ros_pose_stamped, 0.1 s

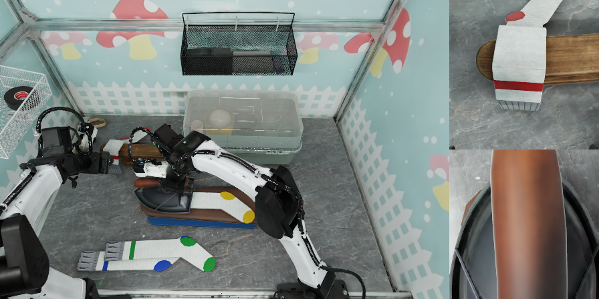R 311 107 142, 6 42 -91, 99 -11 2, 27. L 413 333 155, 64 -11 -76, -16 -99 0, 83. Camera -114 -30 871, 61 -6 -79, -7 -100 2
right_pose: {position: {x: 0.3107, y: 0.1071, z: 0.1415}, orientation: {x: -0.727, y: -0.652, z: -0.166, w: 0.137}}
right_gripper: {position: 0.0267}
left_pose: {position: {x: 0.4134, y: 0.3330, z: 0.1554}, orientation: {x: 0.935, y: -0.077, z: 0.345, w: 0.030}}
left_gripper: {position: 0.0835}

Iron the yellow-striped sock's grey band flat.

right_pose: {position: {x: 0.2908, y: 0.1056, z: 0.1097}, orientation: {x: -0.740, y: -0.654, z: -0.091, w: 0.126}}
right_gripper: {position: 0.0000}
left_pose: {position: {x: 0.4132, y: 0.3330, z: 0.1554}, orientation: {x: 0.935, y: -0.077, z: 0.346, w: 0.030}}
left_gripper: {position: 0.0837}
